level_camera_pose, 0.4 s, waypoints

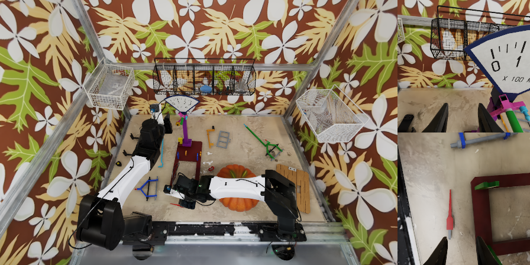R -70 808 249, -38 92 14, 18 -7 98, 34. L -161 559 550, 9 12 99, 99 -9 -8, 36. Camera 881, 0 78 63, 100 0 0
R483702312462592514518493598034 L460640388509512599599491492036

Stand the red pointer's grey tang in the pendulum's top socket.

R483705308467594507521501598035 L460641388509513599599491492037
